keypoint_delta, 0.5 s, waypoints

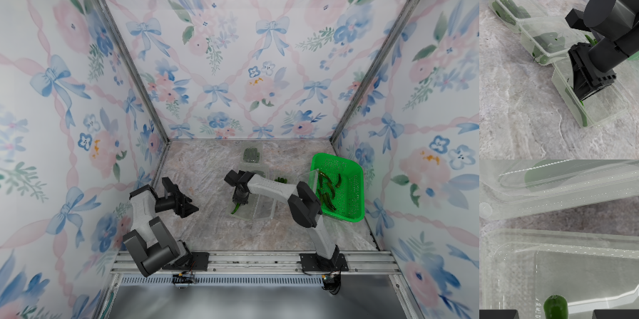R -14 868 383, -9 97 23, 96 15 -25, 14. L -219 758 331, 80 41 44, 59 -39 -71, 74. Camera 886, 0 78 62, 100 1 0

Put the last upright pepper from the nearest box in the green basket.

R509418498505500499496499501 L500500500503498497498501504
